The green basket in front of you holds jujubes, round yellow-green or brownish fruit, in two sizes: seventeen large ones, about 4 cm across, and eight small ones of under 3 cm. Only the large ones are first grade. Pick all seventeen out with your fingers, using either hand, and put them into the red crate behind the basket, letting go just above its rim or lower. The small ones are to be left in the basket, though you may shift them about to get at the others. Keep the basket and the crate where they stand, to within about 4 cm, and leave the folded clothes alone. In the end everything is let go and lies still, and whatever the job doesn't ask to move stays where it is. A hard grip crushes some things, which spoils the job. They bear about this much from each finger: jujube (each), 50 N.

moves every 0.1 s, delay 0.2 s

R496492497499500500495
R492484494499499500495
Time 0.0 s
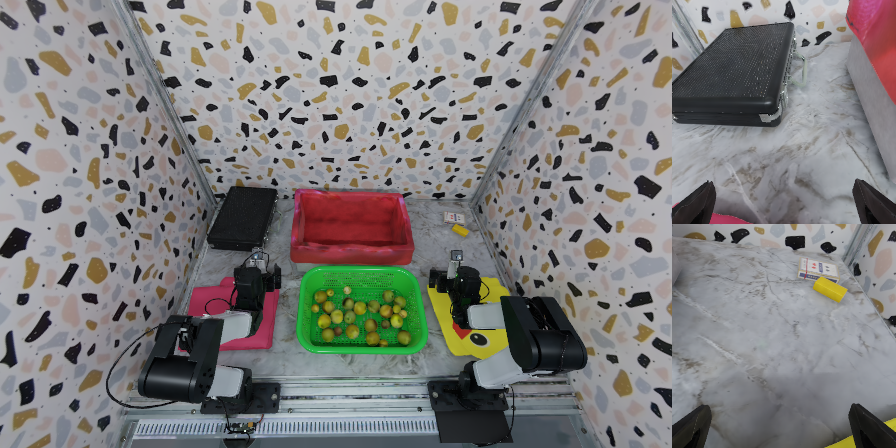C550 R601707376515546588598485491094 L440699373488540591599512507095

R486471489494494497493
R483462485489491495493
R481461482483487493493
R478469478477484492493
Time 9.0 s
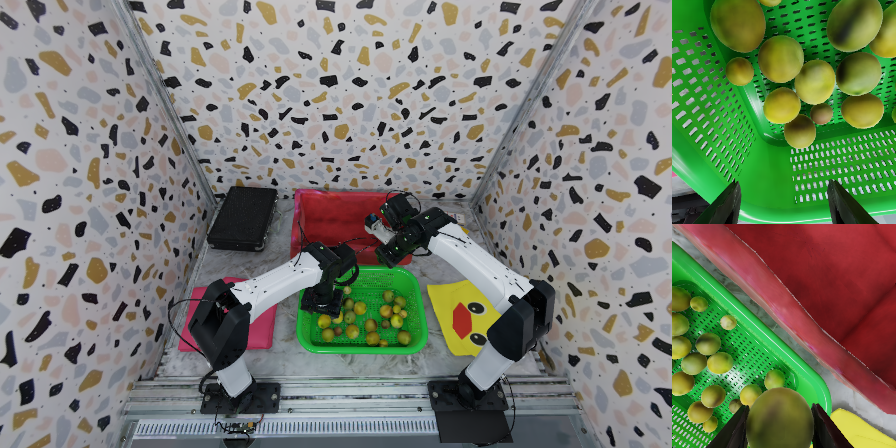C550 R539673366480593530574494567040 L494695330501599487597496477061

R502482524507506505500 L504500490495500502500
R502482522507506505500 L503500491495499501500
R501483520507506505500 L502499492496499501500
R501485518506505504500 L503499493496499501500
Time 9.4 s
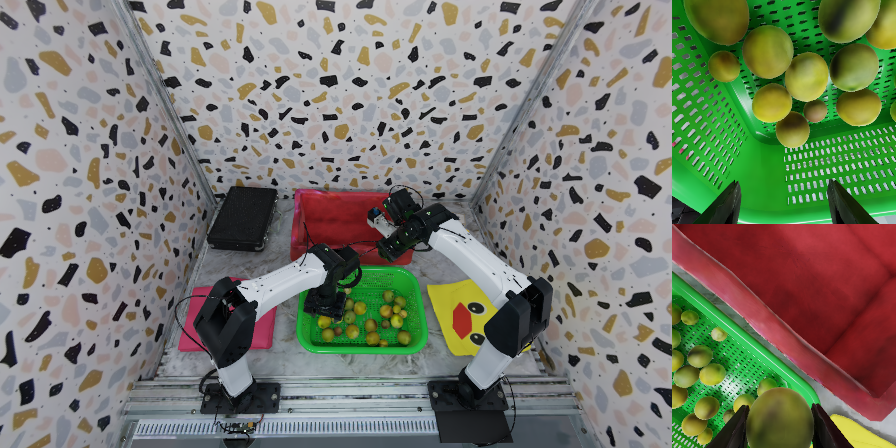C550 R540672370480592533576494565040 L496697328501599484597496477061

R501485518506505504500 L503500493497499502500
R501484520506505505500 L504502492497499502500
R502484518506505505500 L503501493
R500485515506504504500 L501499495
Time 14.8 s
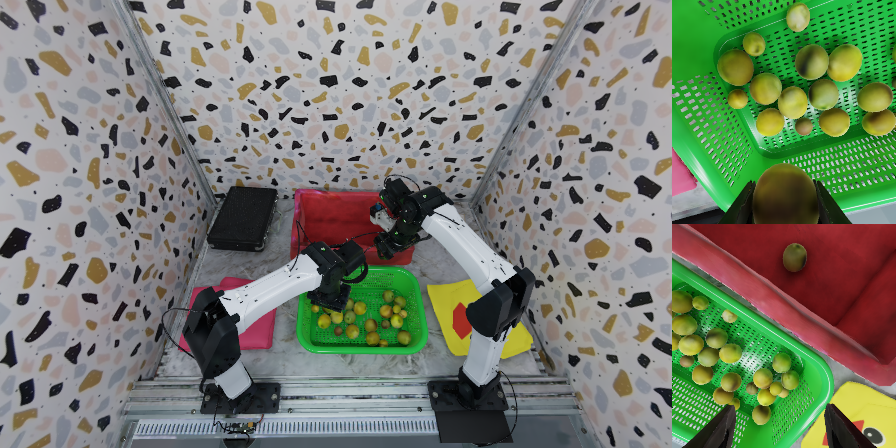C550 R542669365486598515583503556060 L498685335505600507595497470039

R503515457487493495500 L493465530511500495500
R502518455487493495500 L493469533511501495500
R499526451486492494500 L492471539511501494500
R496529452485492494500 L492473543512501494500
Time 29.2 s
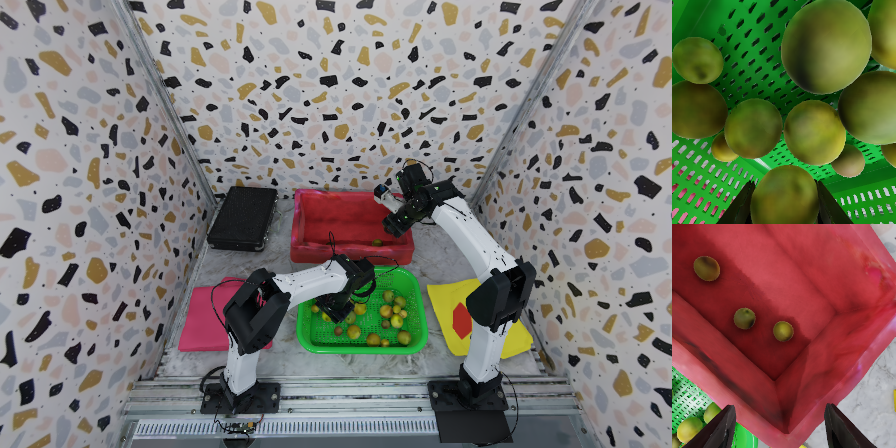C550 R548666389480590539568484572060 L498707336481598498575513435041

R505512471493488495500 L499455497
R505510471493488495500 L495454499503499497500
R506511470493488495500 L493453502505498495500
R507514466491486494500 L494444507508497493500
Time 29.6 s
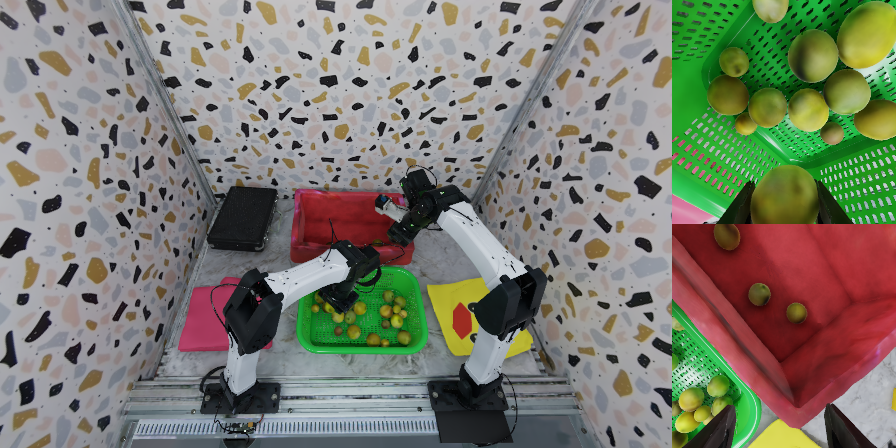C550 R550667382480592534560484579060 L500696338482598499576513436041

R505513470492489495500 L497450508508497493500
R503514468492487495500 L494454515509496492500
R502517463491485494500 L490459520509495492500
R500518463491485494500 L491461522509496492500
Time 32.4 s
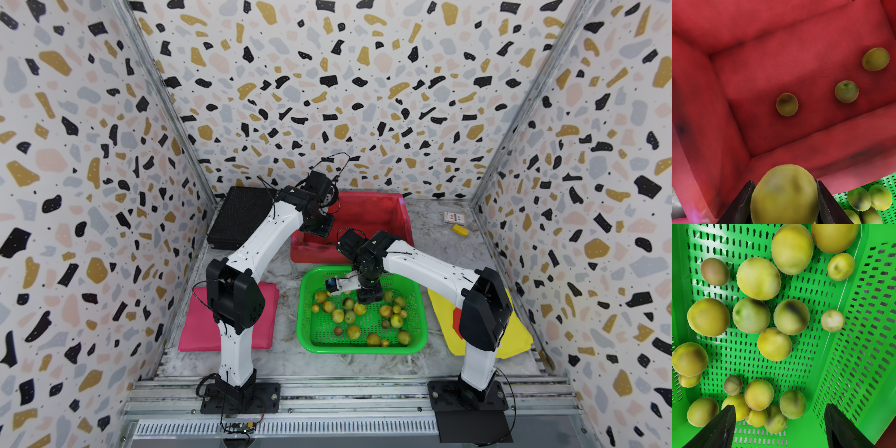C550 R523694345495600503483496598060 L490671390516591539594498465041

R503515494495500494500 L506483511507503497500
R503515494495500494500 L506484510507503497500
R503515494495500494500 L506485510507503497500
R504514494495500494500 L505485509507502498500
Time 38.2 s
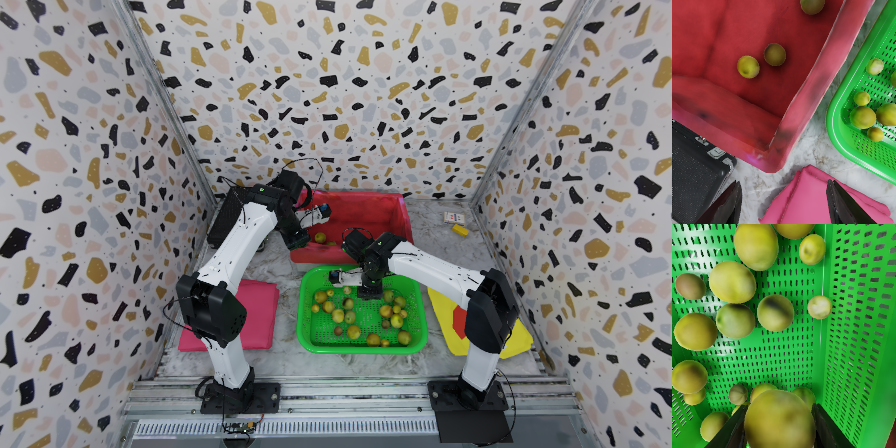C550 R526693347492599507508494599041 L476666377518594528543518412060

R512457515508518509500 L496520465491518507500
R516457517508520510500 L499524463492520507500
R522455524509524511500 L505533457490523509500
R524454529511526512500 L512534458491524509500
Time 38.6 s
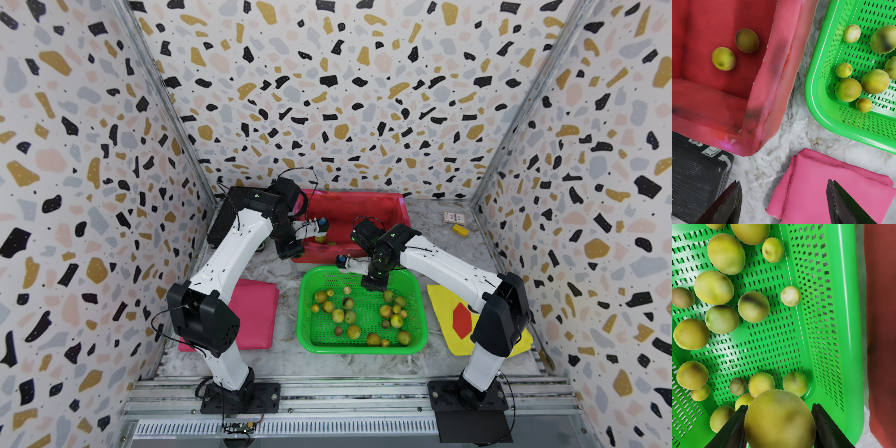C550 R530685351488598513527491596041 L473669367515597521525516405060

R525458531511525513500 L520535465491524510500
R525462532511524512500 L522537471492523510500
R524467533512523512500 L524537478493522510500
R522468535512521512500 L525540482493521511500
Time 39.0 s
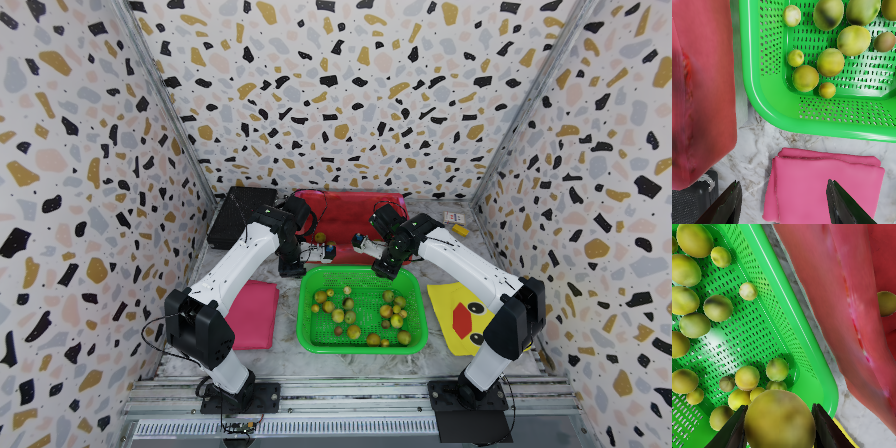C550 R538678359485597520549489587041 L479675356513598512503511401060

R519469533513518511500 L525542485492519511500
R517471530512516510500 L523544486492517511500
R509472522511511509500 L513536489493511510500
R506472519511509508500 L510532490494509509500
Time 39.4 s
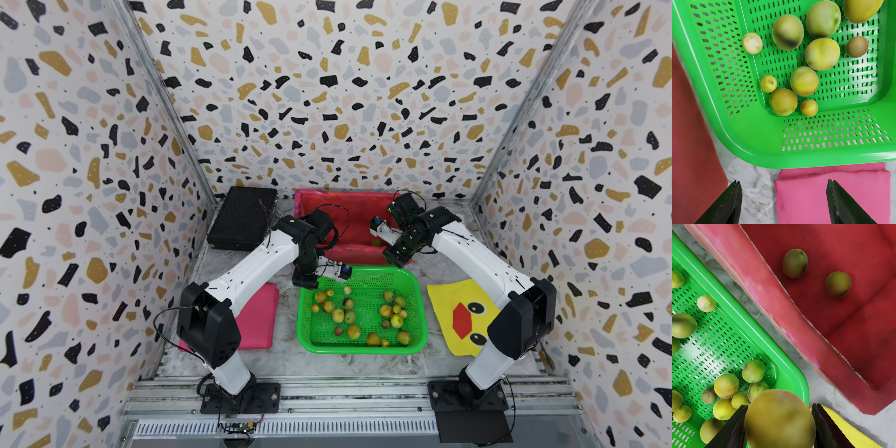C550 R547675368485595528567489574041 L489682350509599507481508402060

R506472518510507507500 L508529490494508508500
R505472517510506507500 L507529490494508508500
R505472516510506506500 L507529489494507508500
R502474514510505506500 L504527490494506508500
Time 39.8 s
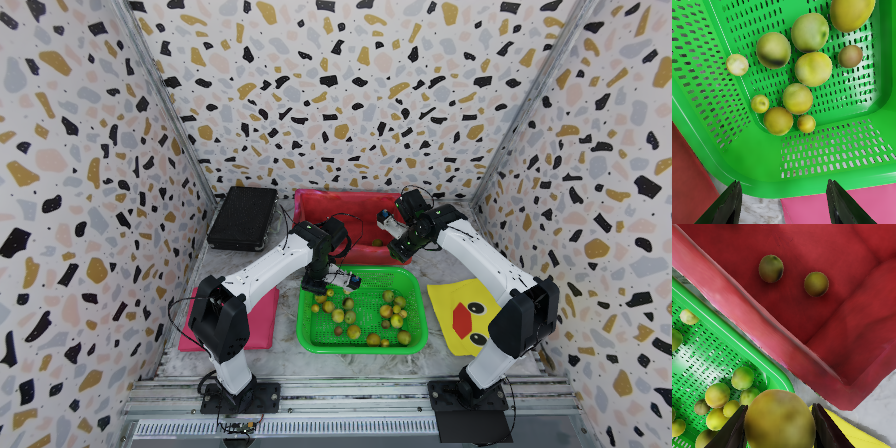C550 R551674373485593532574489567041 L495688348506600504470506405060

R501475513509504506500 L503527490494505508500
R501475512509503505500 L501526490493505508500
R501475512509503505500 L500525491494503507500
R499475511509502505500 L500524491494503507500
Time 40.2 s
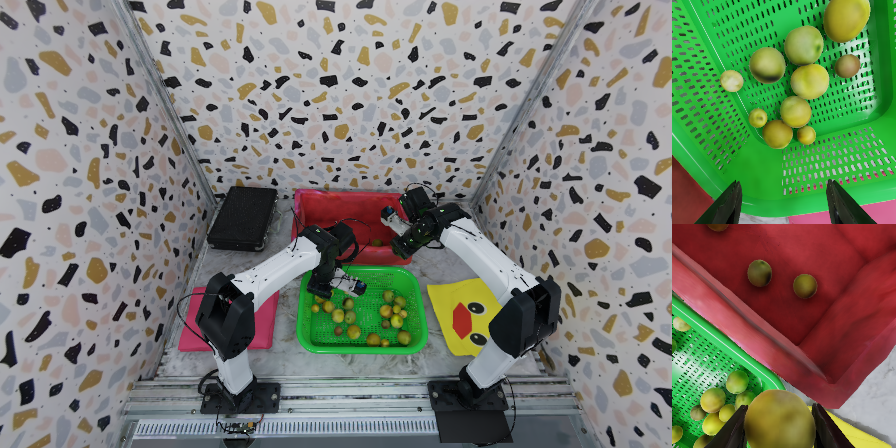C550 R552674374485593534576489564041 L498690347504600504466505406060

R499475511509502505500 L501524490495502506500
R499476511508502505500 L500524490494501507500
R498476510508502505500 L498523491494501507500
R498476509508502505500 L495522492494500507500
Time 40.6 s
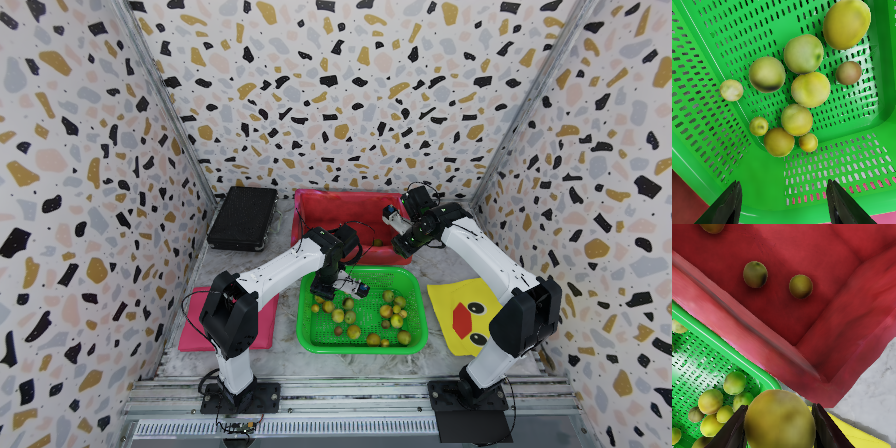C550 R553673375485593535577489563041 L500691347504600504464505407060

R497478508507502505500 L495520493495500506500
R497479508507501505500 L494519493495500506500
R498480507507501504500 L494519492495500506500
R498485504505501503500 L494517492495500506500
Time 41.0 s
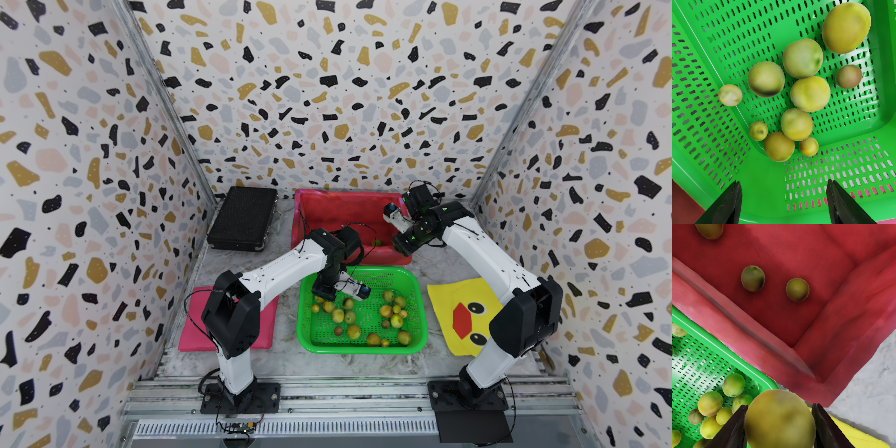C550 R553671376484591537578489562041 L501693347504600503463504407060

R499490501503500502500 L496511494497500504500
R499494500 L498504497
L498500499
hold
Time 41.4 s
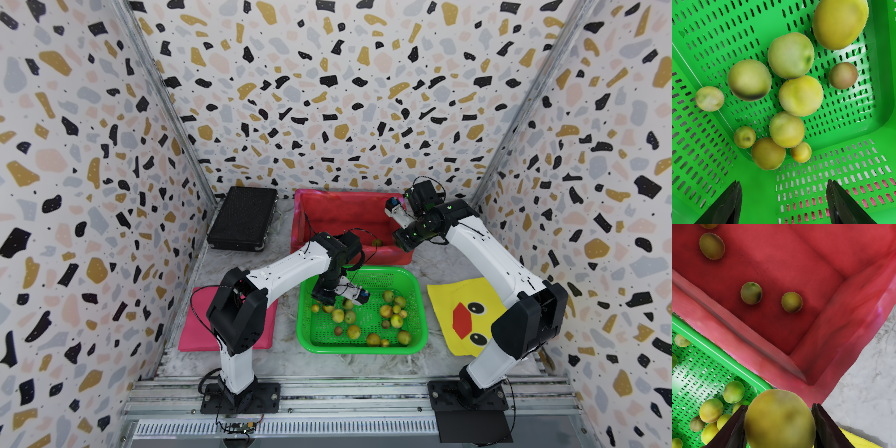C550 R552667377481589541578488561041 L500697345499600500463499407060

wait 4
R495501508500501500500 L498510498
R490501516500502501500 L497520498
R484503525499503501500 L499529499
R481511529496505501500 L503532504
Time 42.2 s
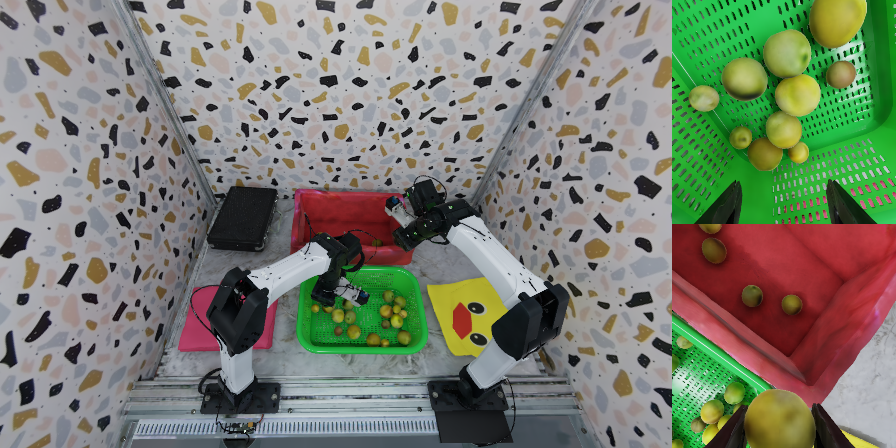C550 R551664379480588544579488560041 L498700343497600497463496407060

R480520528493506500500 L507531508503500497500
R480523525492506500500 L508531509503500497500
R480526522493506501500 L508527509503500497500
R481529520493506501500 L507522509503500497500
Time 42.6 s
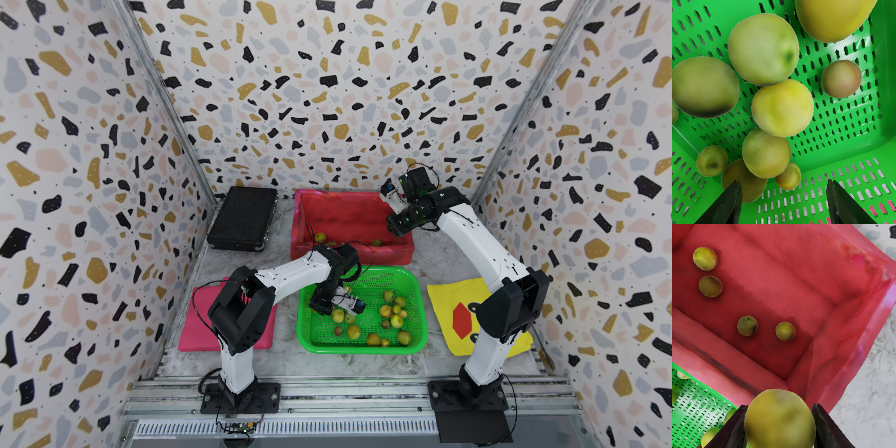C550 R546664390479587545582490556041 L497710342496600496463495407060

R483535518493506501500 L507516508503500497500
R482539518494506501500 L505514506502500498500
R483542516494505501500 L505509505502500498495
R483541517496505501500 L504506505502500498495
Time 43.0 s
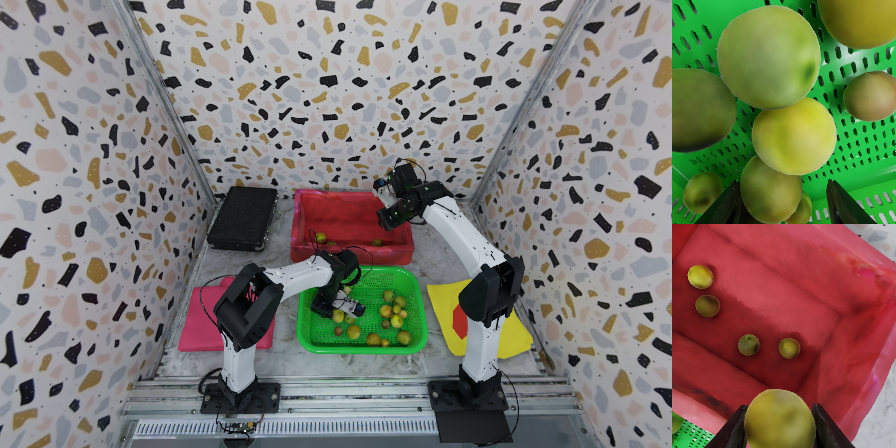C550 R542669396479588544585494552041 L498715343497600497463496407060

R484537516497504501500 L504504505502500498493
R485534515498504501500 L503504504501500499493
R488526510498502500515 L503503503501500499493
R491520506498501500515 L502503502500500499493
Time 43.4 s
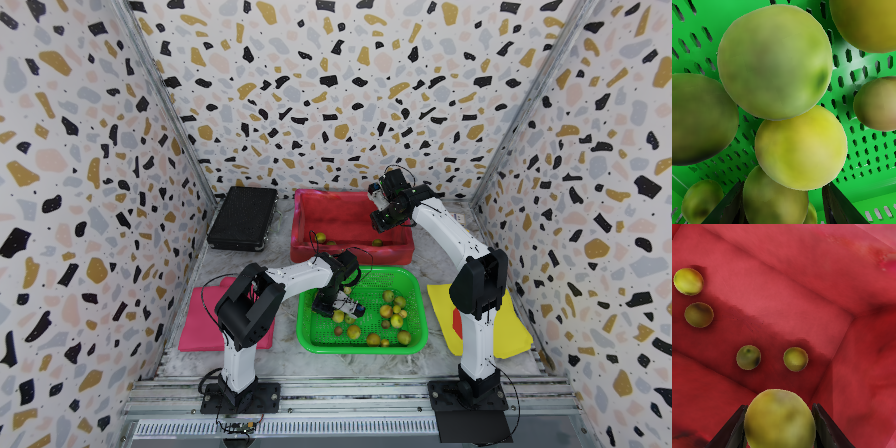C550 R539678401480589542588497548041 L498717343498600498463498407052

R493515502498500499509 L502503503500500499493
R494513500 L501503502500500499493
R495509497 L502494501500500499493
R495506494497500499500 L502483500500500499493
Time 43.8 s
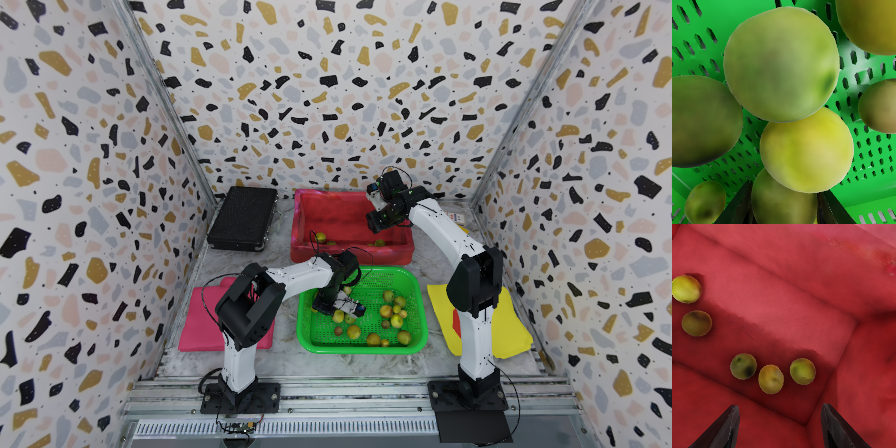C550 R537679402480588542588498547055 L499717344498600499463498407042

R495495488496499497500 L501466500500500499495
R496486481494498495500 L501449501500500499495
R499484475493496494495 L502439501501500498506
R503492469491496492495 L501435497
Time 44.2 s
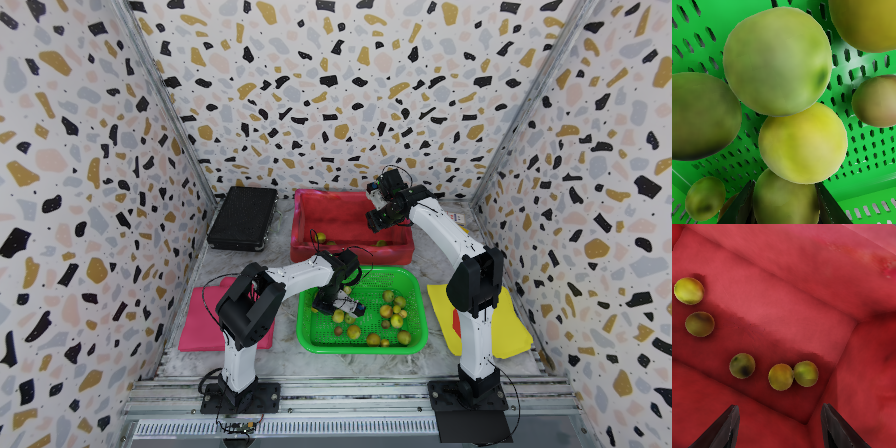C550 R537676402479588543588498547055 L499715344497600498463496407040

R508503464488496490500 L498438493
R508505470490496491500 L495454491
R509500469492495491500 L495456489501494498500
R512497466493495491500 L496453487502488495500
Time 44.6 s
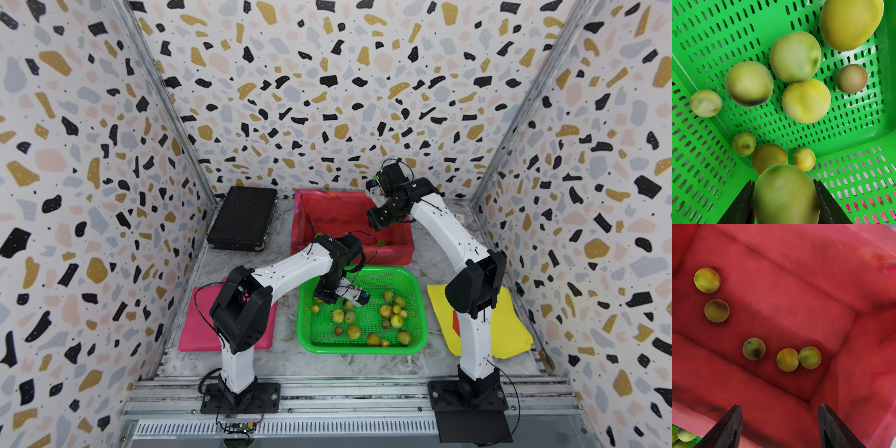C550 R537671395481591537587498550051 L500697346499600500463499407040

R513496465494495491500 L499450490504486493500
R515500458492494489500 L501443495506483490500
R517505454490493488500 L501442497506480489500
R515510463491494489500 L501456496504484491500
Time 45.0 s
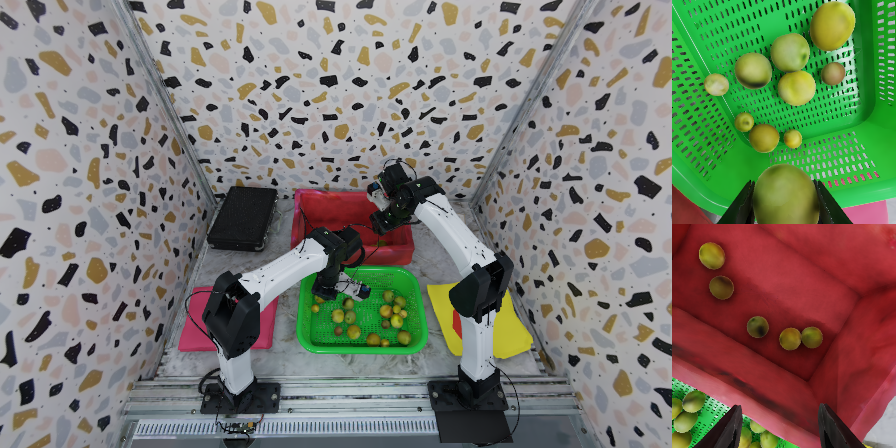C550 R539667388483592534585497552051 L499688344500600501472501404040

R516512461490493488500 L499460506504482490500
R518513459490493487500 L497463515504479490500
R519515452489492486500 L497465528506477488500
R520515448489491485500 L496470536507475487500
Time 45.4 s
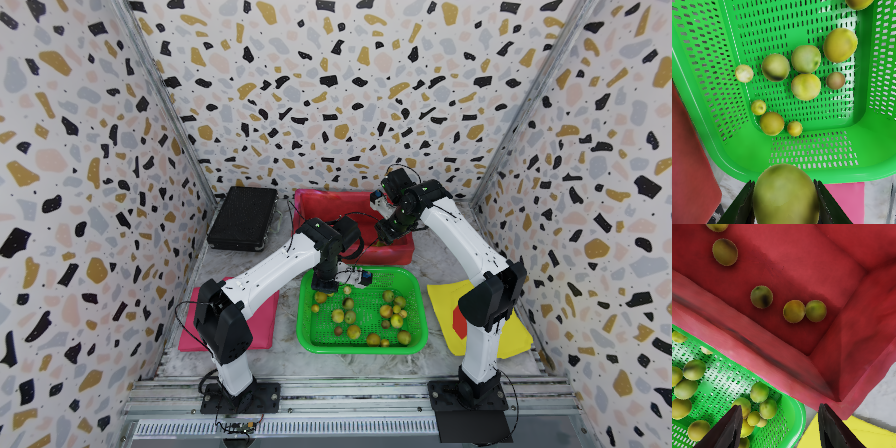C550 R542667379487595528582495557051 L499677345506600507489507401040

R518518449489491485500 L496480538506475487500
R516522450489491485500 L498486540506475487500
R512528453488491485500 L502488545508475486500
R508532455488491485500 L503487548509475486500
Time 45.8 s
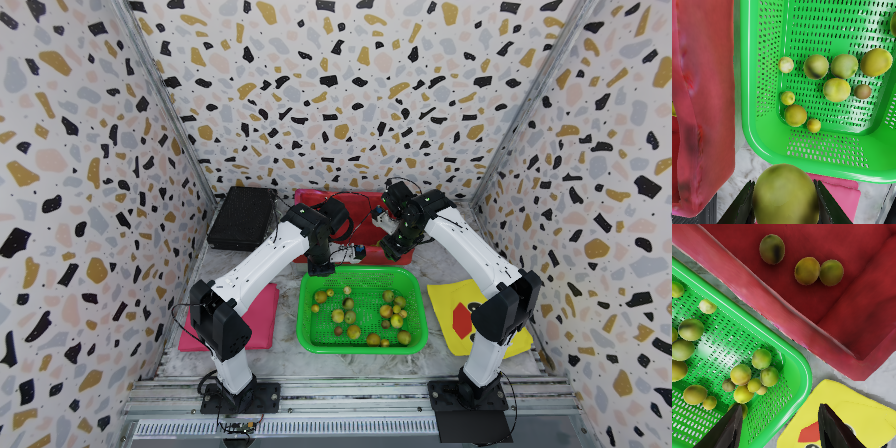C550 R546670365494598520577492563051 L495670355512598515514513402040

R503536460489491486500 L503486551510475485500
R499538464490492486500 L503486553511475485500
R496538471492493487500 L502485552511477485500
R494536478493495488500 L503485550511479486500
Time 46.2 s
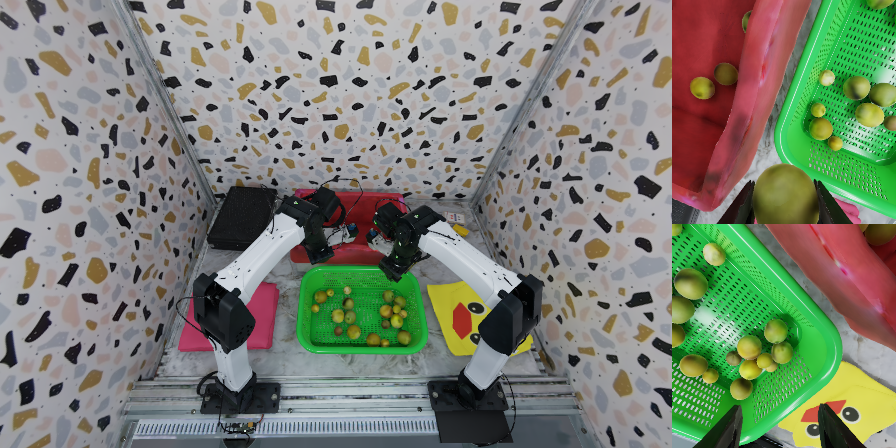C550 R546678353503599510570491571051 L493670367515596523539515409040

R498529485495497490500 L504484538510485489500
R499530488494498490500 L504484534509487490500
R501531487494498490500 L503484531509489491500
R501530487494498490500 L502484530509490492500
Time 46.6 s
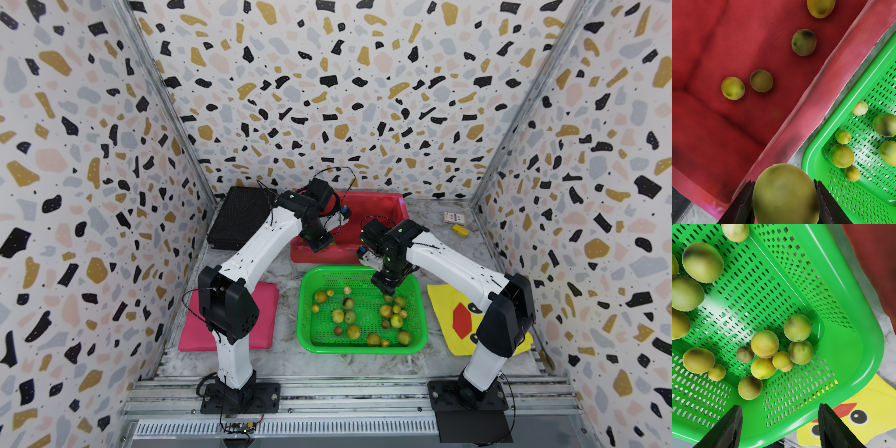C550 R542685347507600506565490575051 L492671378517594530557515420040

R502529486494498490500 L501485528508491493500
R503526488494498490500 L502485526508493494500
R504525489494499490500 L502484525508493494500
R505523489495499490500 L501485522508494495500
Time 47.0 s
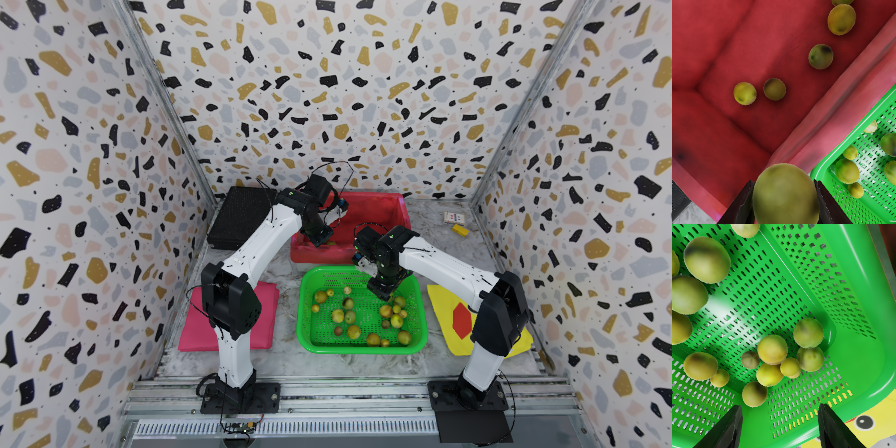C550 R540690345510599505563490577051 L492670384518592534565515426040

R506523488495499491500 L501485521508495495500
R507522488495499491500 L500485521508495495500
R507522488495499491500 L500485522508495496500
R507521488495499491500 L500485522508495496500
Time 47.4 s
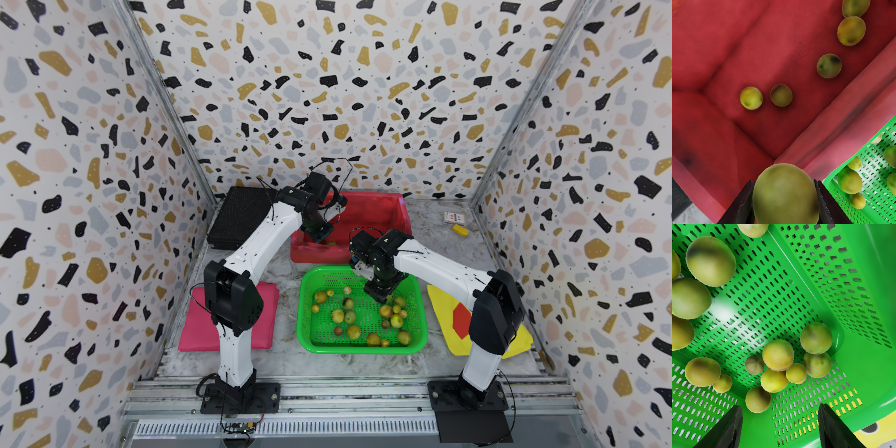C550 R538693344511599504563490577051 L491671387519591536568514429040

R508520489495499491500 L501485518507496496500
R509518490495499491500 L501485515507497497500
R509516491496499491500 L501485514507498497500
R510516490495499491500 L501485513507498497500
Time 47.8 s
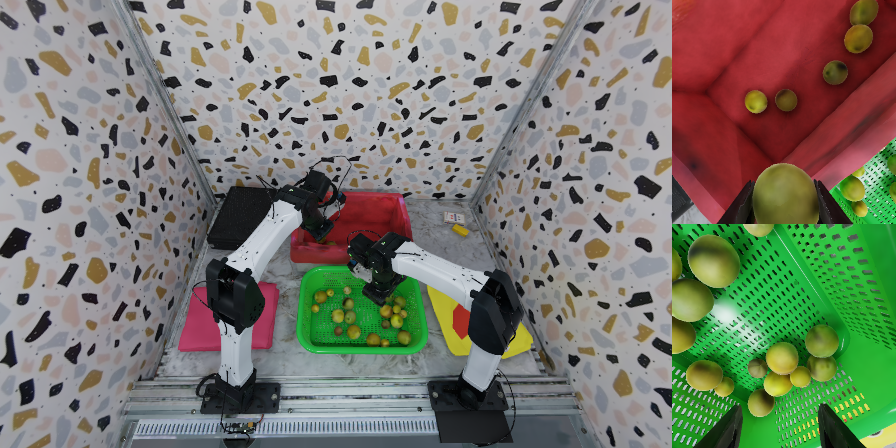C550 R538694343511599504563490577051 L491671389519591537570514430040

R510516490495499491500 L501486512507498497500
R511516490495499491500 L500486513507498497500
R510513491496499492500 L500487511506499498500
R507507494497500495500 L500489508505499498500
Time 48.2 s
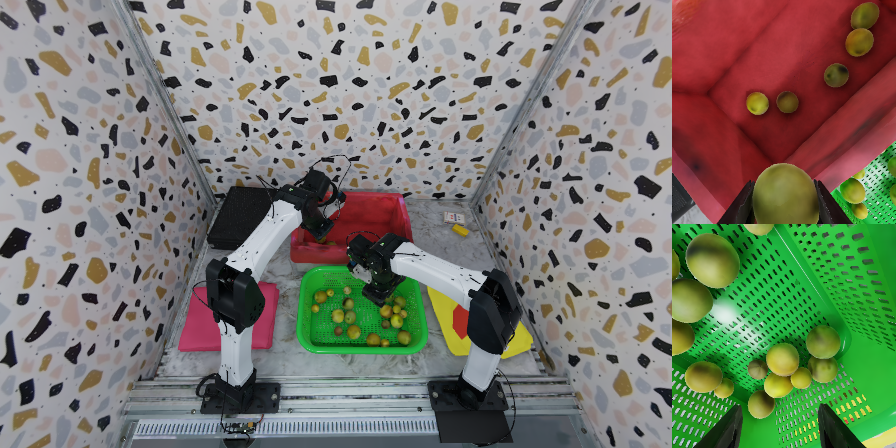C550 R538697343514599502562490578051 L492670390520590539571514431040

R505501497499500497500 L501494504
R504499498
R503499498
R501499498 L499500498
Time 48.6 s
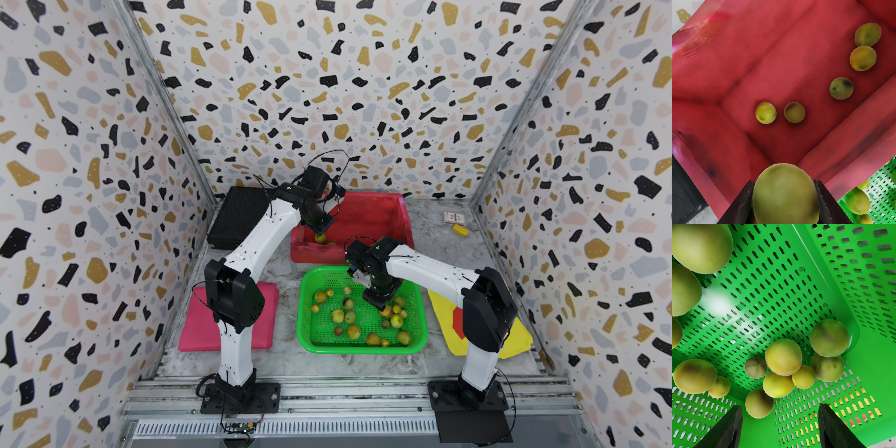C550 R540698341518598501561488578051 L492667393521588543572516432040

L499501498
L499501498
L499501498
L499501498
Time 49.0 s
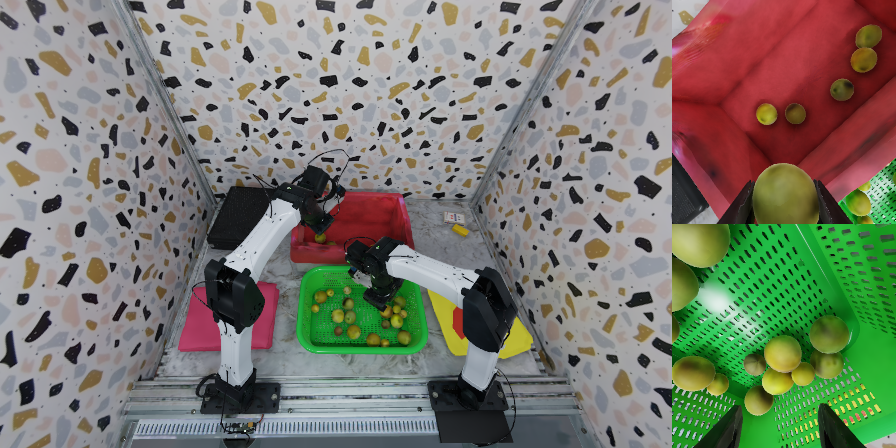C550 R540698341519598500561488578051 L492667393521588543572516433040

L499500498
L500499498
L500499498
L500499498
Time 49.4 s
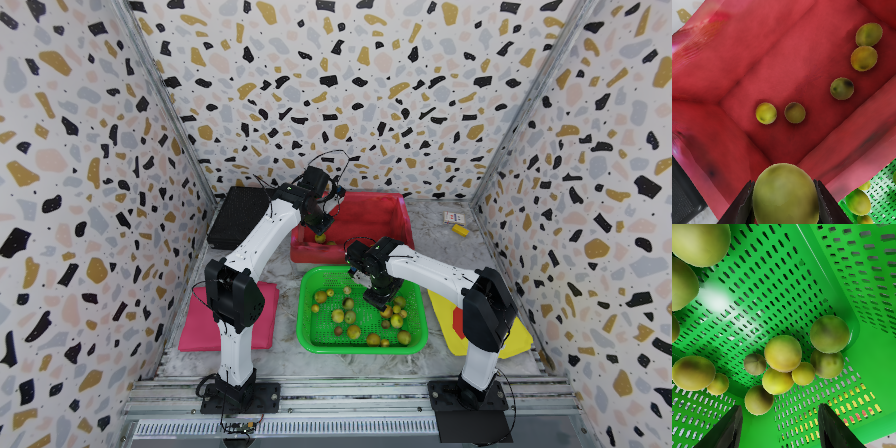C550 R540698341519598500561488578051 L492667393521588543572516433040

L500499498
L500497499
L500497499
L500497499
L500497499
R500510500502500498500 L498497511499496498500
R500520499505500496500 L495497523499492497500
R503530501506500494500 L494505534498487495500
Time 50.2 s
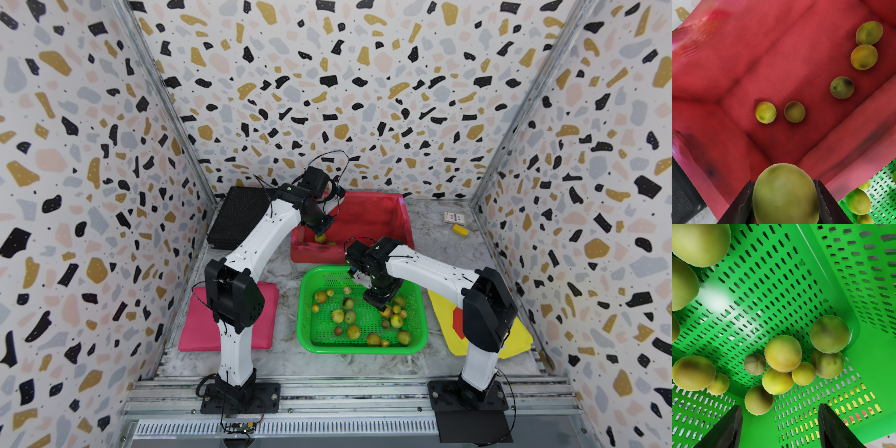C550 R540699341519598500561488578051 L492667393521588543572516433040

R504535506508500495500 L492523539495483494500
R505535512508501497500 L494545531491481494500
R504533513507501499500 L496552525491481493500
R501527513505501501500 L498547521494483494500
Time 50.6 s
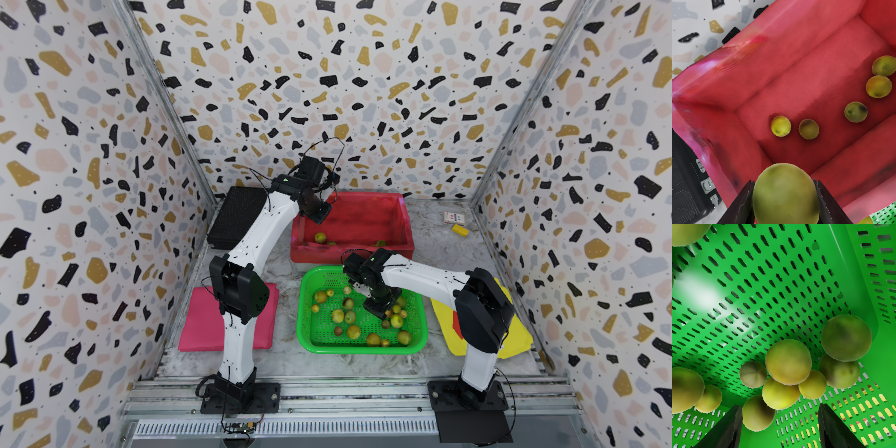C550 R543707338526597503559482578051 L489665402520586547581512443040

R501523513505501502500 L499542521496485494500
R500518512504500502500 L500531519498490496521
R501515510503500502500 L500524515499494498521
R500511509 L502512506499497499512
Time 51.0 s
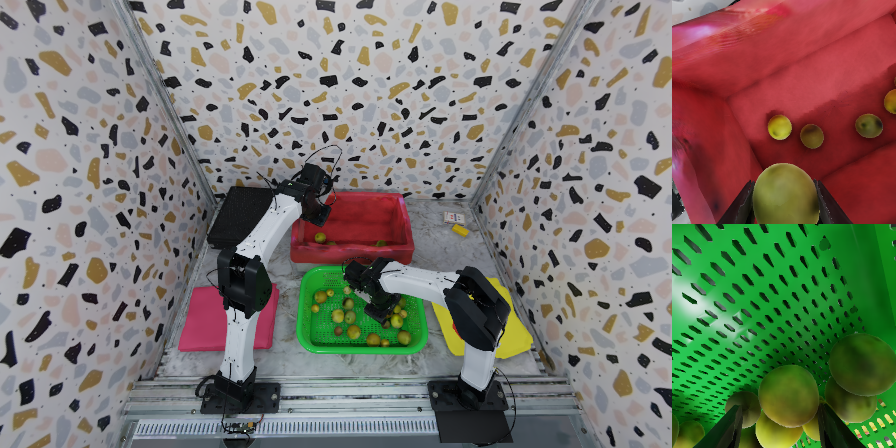C550 R544714339527596506559479578051 L488675406518587545590504456044

R501509507 L503504498
R501507506 L503493488495502502500
R502506505 L503482479493505503500
R502505505 L503483482494505502500
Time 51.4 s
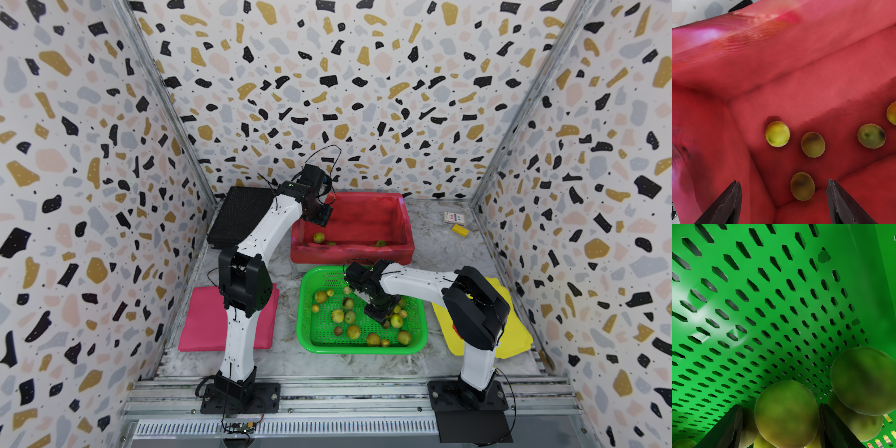C550 R544717340525597507560478577051 L488676407518587546591503459060

R502505505500500500495 L504494473492507503500
R502504504500500500495 L502506463488509505500
R501503502500500500493 L501505454488511505500
R500501501500499500493 L501498450489513503500
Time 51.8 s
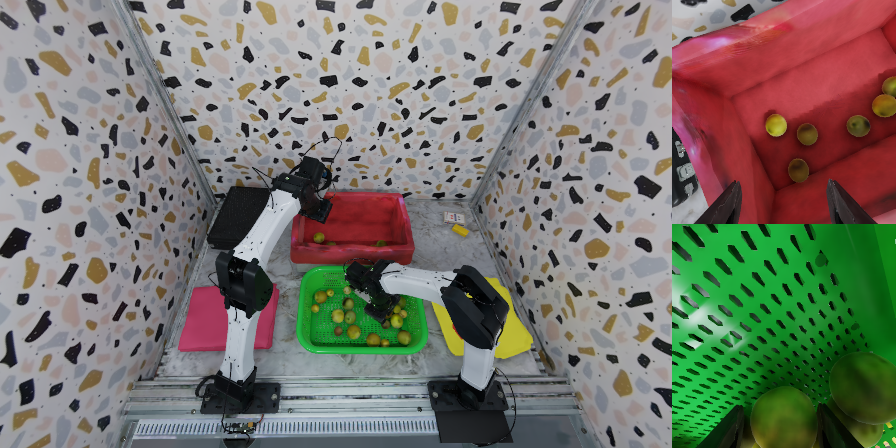C550 R544718341525597507560479577048 L488668402518588544590503457060

R497491500500500500493 L500497448490514502500
R495482499500500500493 L501500450489514502500
R491468498501501501495 L501506453489514503500
R488456498502502502495 L502510456488514503500
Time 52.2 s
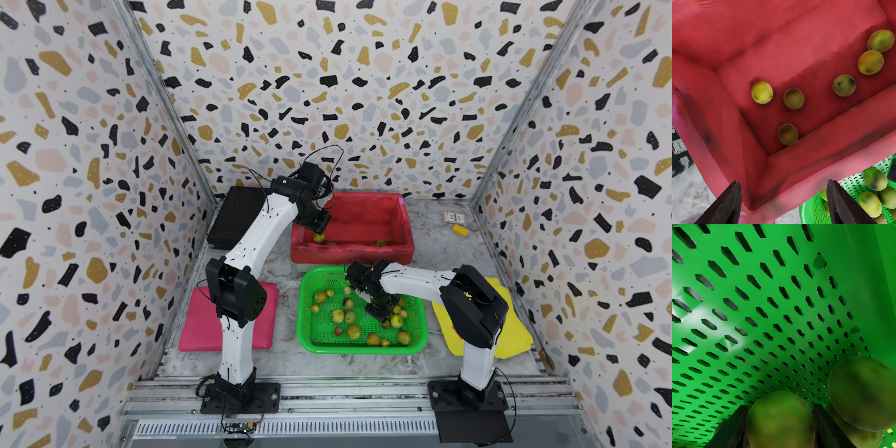C550 R544718341525596507560479577042 L487666387518592534586502448060

R489456496502502503506 L502511463490512502500
R491451496504504506500 L503510467490511501500
R493446497505505509500 L503509468491511501500
R492441500507507512500 L504509467491511501500
